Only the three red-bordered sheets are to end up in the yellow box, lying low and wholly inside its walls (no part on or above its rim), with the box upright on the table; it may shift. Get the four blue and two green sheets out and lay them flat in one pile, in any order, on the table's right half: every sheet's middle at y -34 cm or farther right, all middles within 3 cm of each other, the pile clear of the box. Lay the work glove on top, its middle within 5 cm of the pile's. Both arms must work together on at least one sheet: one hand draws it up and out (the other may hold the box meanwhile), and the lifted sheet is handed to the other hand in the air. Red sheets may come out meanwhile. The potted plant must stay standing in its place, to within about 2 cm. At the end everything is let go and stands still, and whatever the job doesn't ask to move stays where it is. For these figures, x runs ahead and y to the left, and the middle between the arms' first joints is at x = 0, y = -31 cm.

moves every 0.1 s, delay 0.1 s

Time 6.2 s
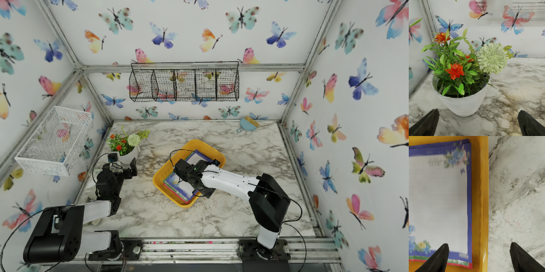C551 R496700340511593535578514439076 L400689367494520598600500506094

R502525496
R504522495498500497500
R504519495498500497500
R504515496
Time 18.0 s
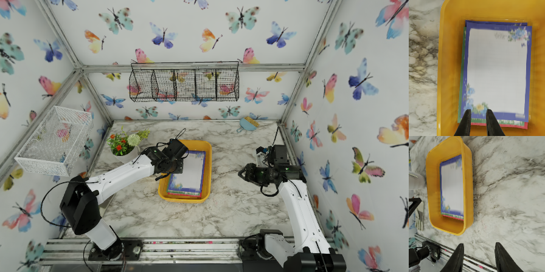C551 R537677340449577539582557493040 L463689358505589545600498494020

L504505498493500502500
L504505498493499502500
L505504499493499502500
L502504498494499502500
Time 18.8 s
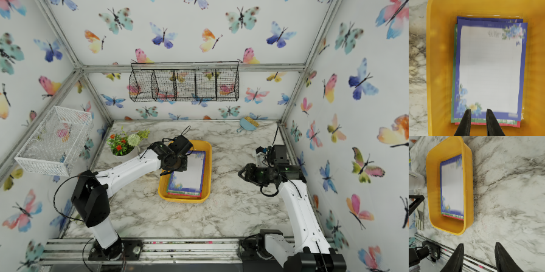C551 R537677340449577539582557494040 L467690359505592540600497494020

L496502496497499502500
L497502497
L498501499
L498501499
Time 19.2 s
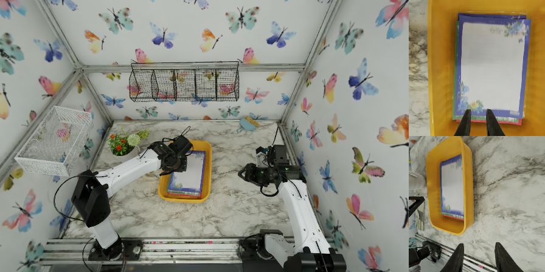C551 R537677340449577539581558493040 L466690358504593538600498494020

hold
hold
hold
hold
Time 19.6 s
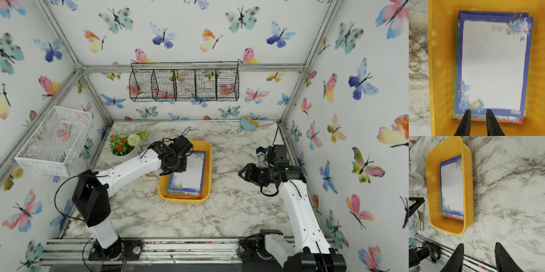C551 R537677340449577539582557493040 L466690358503593537600499494020

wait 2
L507510510501501502488
L513520519501503504488
L517527525501504505494
L516533524502504505500
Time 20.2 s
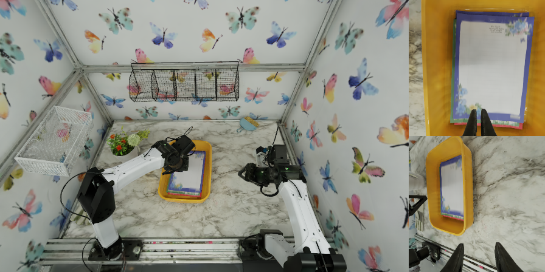C551 R537677340449577539582557493040 L467692360502593536600500494008

L513533522503504505500
L510525519505503503500
L507523515505502502500
L505521511505502501500
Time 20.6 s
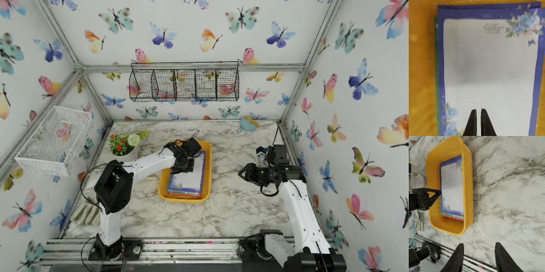C551 R537677340449577539582557493040 L472705365499594534600504491008

L502522507504502501500
L498524503503502503500
L497522501502501503500
L497519501502501503500
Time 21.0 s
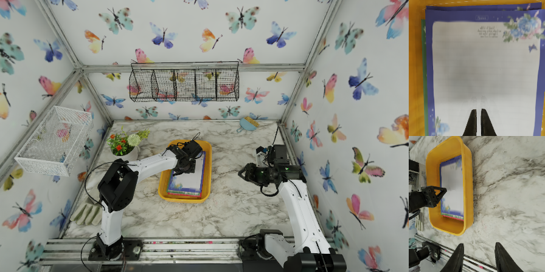C551 R537677340449577539582557493040 L473711367500593536600503491008

L498516501502501503500
L497516500502501503500
L496515500502501503500
L496515499501501503500
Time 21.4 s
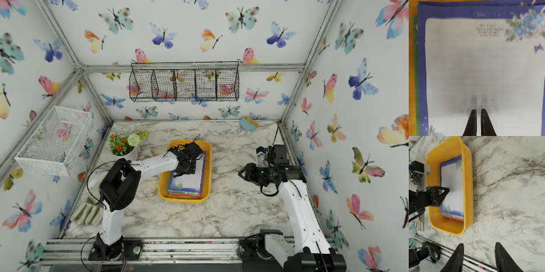C551 R537677340449577540582557493040 L474714368501593537600503491008

L497515499501501503500
L496515499501501503500
L495513499501501504500
L496510498501501504500
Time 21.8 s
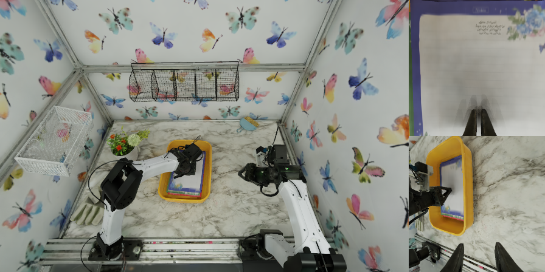C551 R537677340449577540582557493040 L474716368501593537600503491008

L496508499501501503500
L496507499501501503500
L496507498501501503500
L495507498501501504500
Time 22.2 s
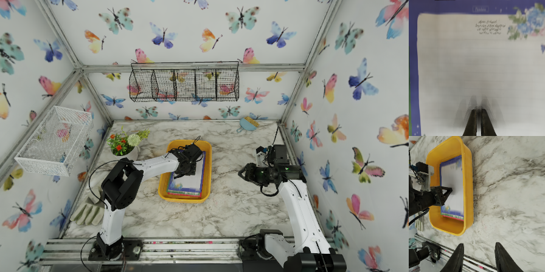C551 R537677340449577540582557493040 L474717368501593537600503491008

L495507497500501504500
L495506496499501503500
L496506496498501503500
L496506495498501502500
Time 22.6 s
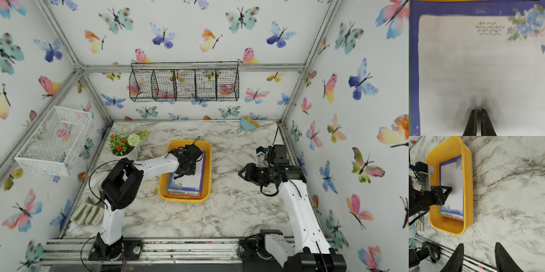C551 R537677340449577540582557493040 L473717369500592540600504491008

L496506494498500502500
L497506495
L497505494497500501500
L497505494497500501500
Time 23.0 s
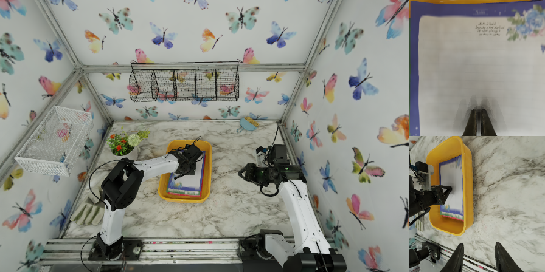C551 R537677340449577540582557493040 L473717369500591541599505491008

L497505494497500501500
L499504493497500501540
L501502492497500501540
L504502491496500501540
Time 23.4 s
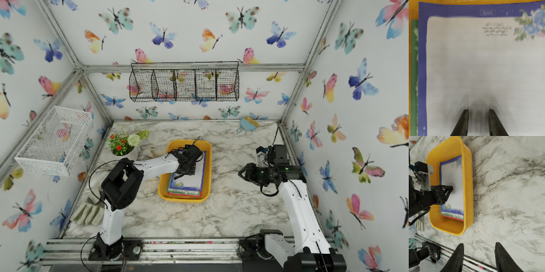C551 R537677340449577540582557493040 L473717370499591542599506491025

L507503489496501500540
L509503489496501500538
L510503489496501499519
L508503491496501497505
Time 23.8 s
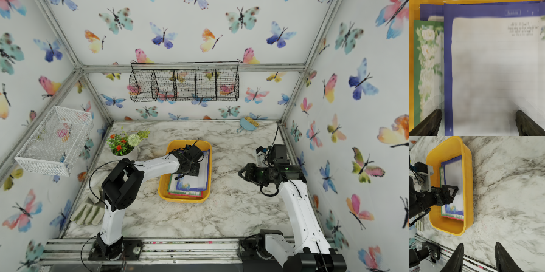C551 R537677340449577540582557493040 L474717369498591542600506492090

L506503492496501495500
L505503493496501493500
L504503494496501491500
L503502494495502490500
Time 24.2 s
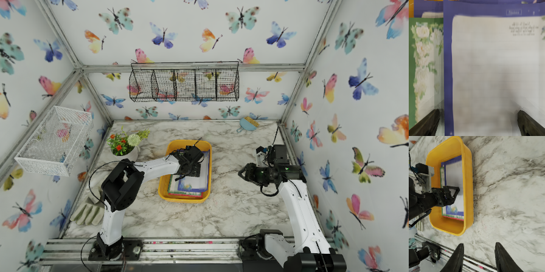C551 R537677340449577540582557493040 L475717368501591541600503492092

L502501495495502490500
L502500496496502492500
L502499496497502495500
L502498496497501497500
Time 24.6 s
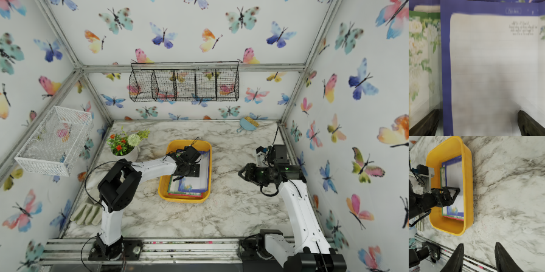C551 R537677340449577540582557493040 L475718367508591540600495491092

L502498496497501497500
L502498496497501497500
L501498496497501497500
L501498496497501498500
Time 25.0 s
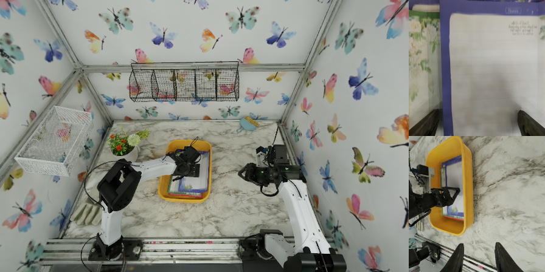C551 R537677340449577540582557493040 L475718367509592539599494491092

L501499497
L501499499
hold
L501499501
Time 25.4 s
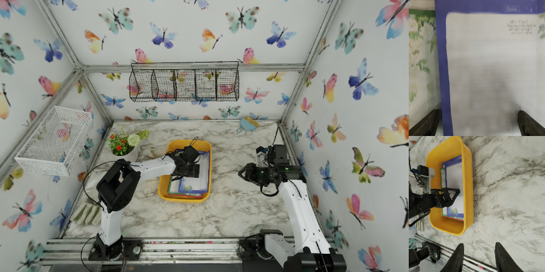C551 R537677340449577540582557493040 L475718366510592537599493490092

L501499501
L501499501
L501498501
L501498501
L501499502
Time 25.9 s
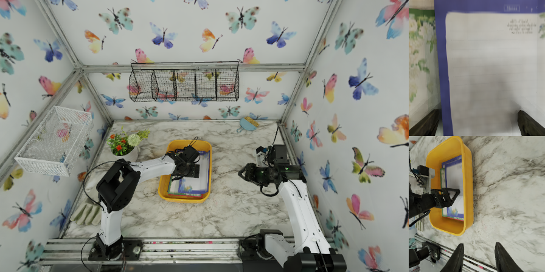C551 R537677340449577540582557493040 L475718366510593536599493489092

L501499502
L501499502
R501500500500500500530 L501499502501499498460
R501500500500500500530 L500499502501499497460
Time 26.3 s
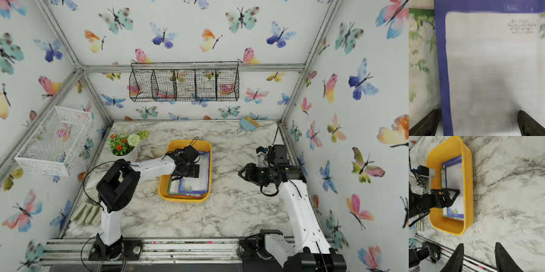C551 R537677340449577540582557493047 L475718366510593536599493490084

R500500500500500500516 L500499502501500496460
L499500502502500496460
L498498501502501497460
L497496502502501498473
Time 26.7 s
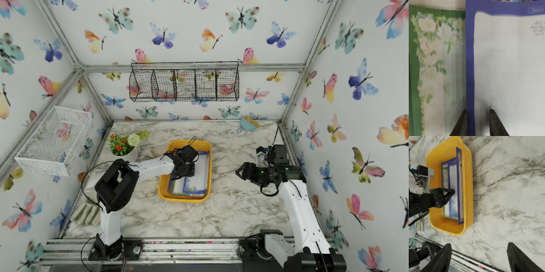C551 R537677340449577540582557493069 L476717366515592536599487491019

L493500499500501500488
L489500498499501501500
L487496499499500500500
L486492499499500499500
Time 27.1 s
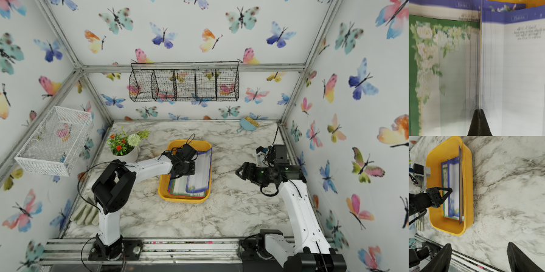C551 R537677340449577540582557493069 L477715367520591537598482491001

R493501501501500508500 L483479499499501493499
R486501502501501515500 L481466500499501487499
R485502501501500515500 L485465502501501488499
R482502500500501519500 L490456506504502484499
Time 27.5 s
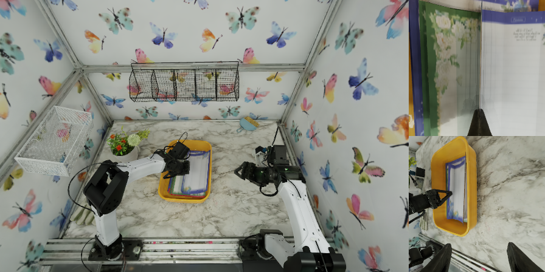C551 R535677340445573540578562494069 L470712365525592530597476494001

R479499502502501522500 L494450507506503480499
R482499501502501519500 L495455507507503483499
R480497502502501521500 L494450508508502481499
R478495504503501524500 L494448505507503479499
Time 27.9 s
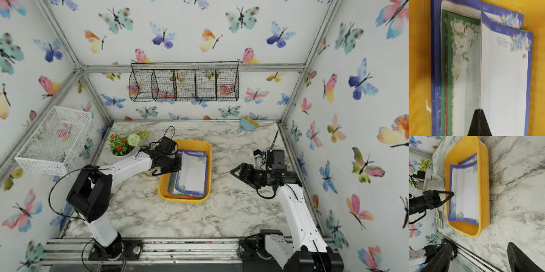C551 R530678341434563541567574494069 L465703364538588528592461497001

R482496502502501520500 L496457504507503483499
R475494504502501521500 L493452504508502481499
R467490507503501523500 L494449501508503479499
R471492505503500519500 L495457502508503483499
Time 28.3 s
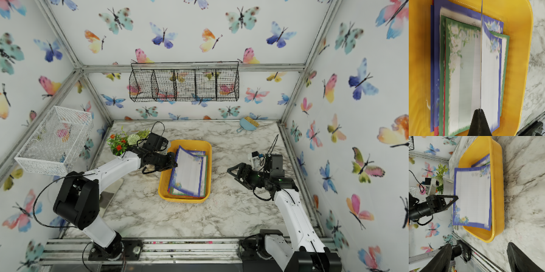C551 R525679342425550543552585493069 L462695363553581527584445499001

R470489508503501521500 L493451504509502482499
R467484513504502524500 L493449501508503480499
R472488509504501519500 L493456501508502483499
R473487510503502520500 L492455500509501483499
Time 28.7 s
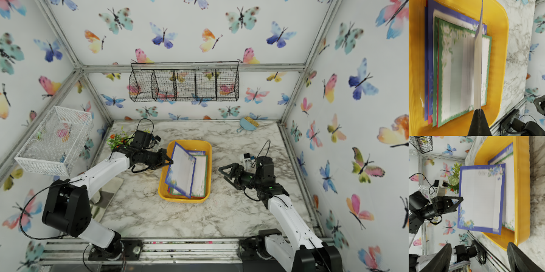C551 R516679343418536544538592494069 L458687362565572526574433501001

R476483513505504519500 L495456499508502483499
R475487512504504519500 L493457500508502483499
R483488509504504514500 L495463503509501487499
R488485510505505513500 L497466501509502489499
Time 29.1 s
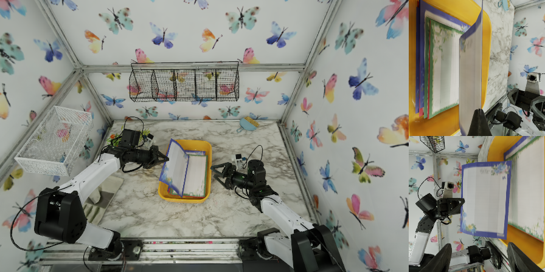C551 R505679345412521542520598493069 L454677361576560526561421503001

R491485508505505512500 L498468501509502491499
R490491506503504511500 L496468502510501491499
R491494504502503509500 L496469502510501492499
R493493504503503508500 L497470502510501493499
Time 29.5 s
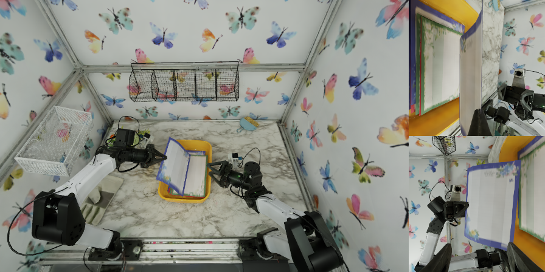C551 R501676347411511544510599495069 L453673360581553525554416504001

R494494503503503508500 L497472503510501494499
R495496503502503507500 L497473503510500494499
R494497502502503507500 L496472503511500494499
R497496501502503506500 L497474503511500495499
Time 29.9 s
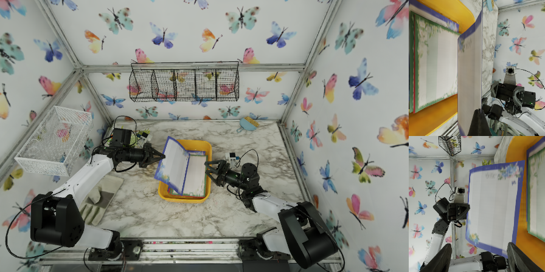C551 R498675349411505544504600497069 L452670359584549525549413506001

R499497500502503505500 L498477504512501497499
R502498500501503503500 L500481505512501498499
R502500499501502502500 L500482506512500499499
R502502499 L499483506512500500499
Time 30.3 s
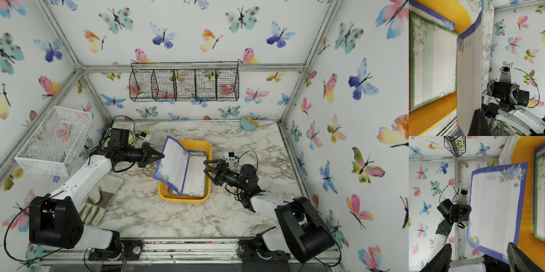C551 R497674349411501545501600498069 L451669359585546525546412506001

R502503499 L499482506512500500499
R502503499 L499484506511500500499
R501502499 L499488506509500500499
L499493505506500500499
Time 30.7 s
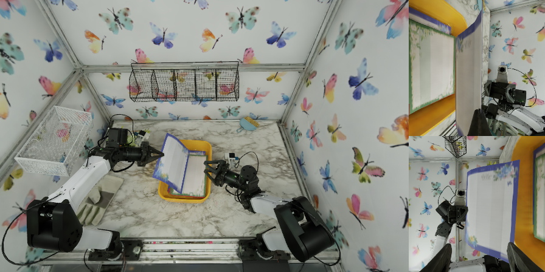C551 R497674349411501546500600499069 L451666359586544527546411501001

L500497504504500501499
L500498502
hold
hold
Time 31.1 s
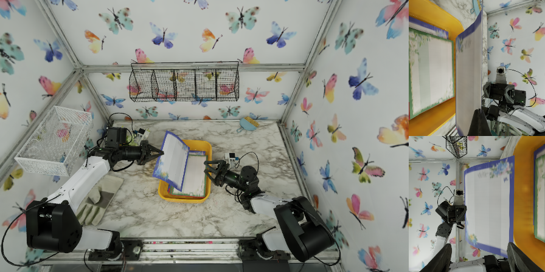C551 R498674349412500547500600499069 L451664360586543529545411497001

hold
L500496498499500494499
L500493495498500487499
L500490491497500481499
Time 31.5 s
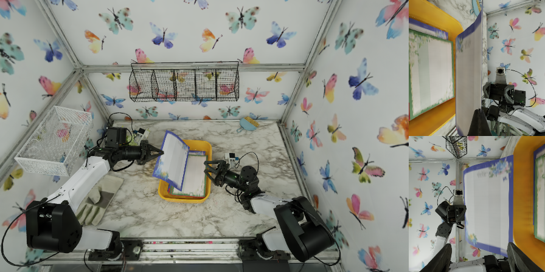C551 R498674349412500547500600499069 L451664360586541530544410496001

L501490488496501477499
L503486488496502476499
L503483489497502475499
R486501500 L503480489498503475499
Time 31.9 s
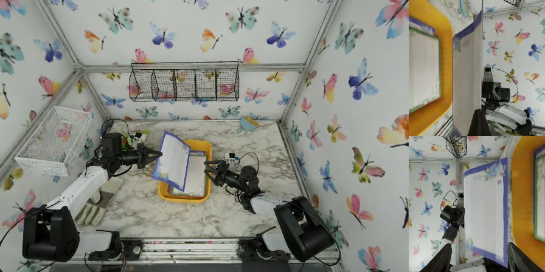C551 R498674349412500547500600499069 L450663357592525531526404500001

R472501500 L502479489499503475499
R464500501 L501478490499503476499
R468493507502503501500 L500477490500503479499
R476487512504505502500 L500480492500502482499
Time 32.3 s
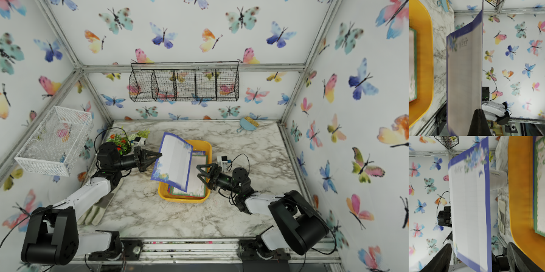C551 R488678346410504543502600495069 L451660355595504530503400502001

R486486512504505503500 L500486494500502487499
R489488511503505502500 L500491495500502492499
R489489509503504502500 L500496497499501496499
R487489508503503502500 L500502497498501498499
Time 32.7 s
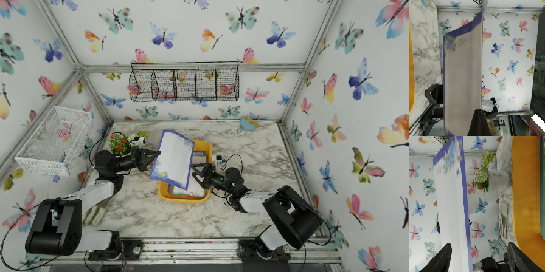C551 R483678347411504545502600496069 L451655354595492529492400500001

R488491508502502502500 L500506499496501499499
R489491507503502502500 L500507499496501499499
R490489507503502503500 L500508500496500499499
R490488506503502503500 L500507500496500500499
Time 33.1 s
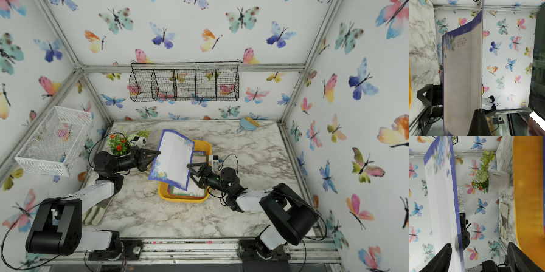C551 R479678347411504546503600496069 L451654353596490528490401500001

R490488506503502503500 L500504500
R493488506503501503500
R496489506503501502500
R498489506502501502500
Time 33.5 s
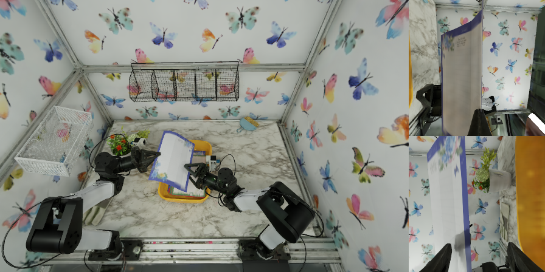C551 R477678347411504546502600496069 L451656353596491528490401502001

R498489506502501502500
R498489506502501502500
R498489506502501502500
R499492505
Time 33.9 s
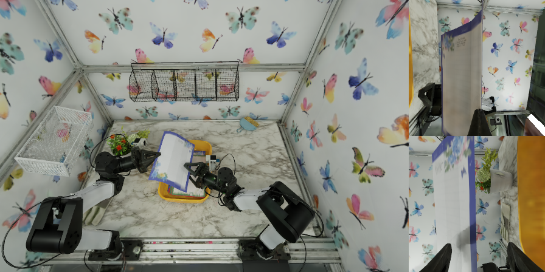C551 R477676348411503546501600497069 L451656353596491528490401504001

R500496503 L500498500
L500498500
L500498500
L500498500
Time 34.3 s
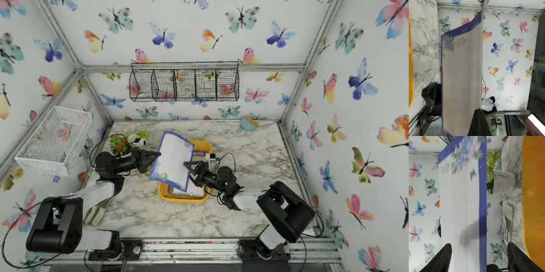C551 R476675349411501546500600498069 L451656353596492528490401504001

L500498500
L500498500
R500500500500500500460 L500498500
R500500500500500500460 L500498500
R500500500500500500460 L500498500
R500500500500500500470
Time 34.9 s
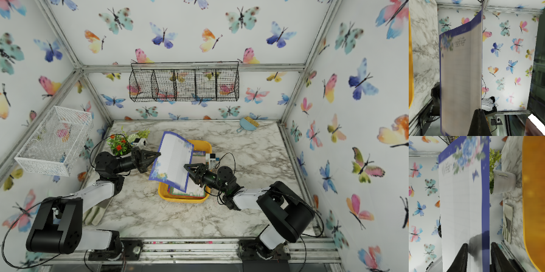C551 R476675349411501546500600498026 L451656353596491528490401503001

R500500500500500500479
hold
hold
hold
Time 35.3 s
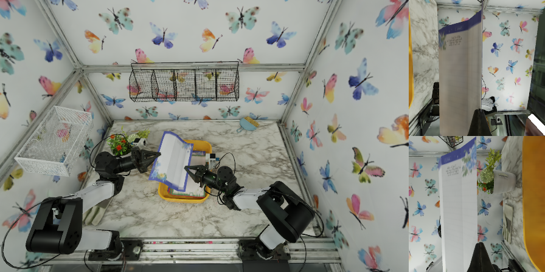C551 R476675349411501546500600498001 L451656353596491528490401503001

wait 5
L500499500501500500521
L500499500501500500521
L500499500501500500515
hold
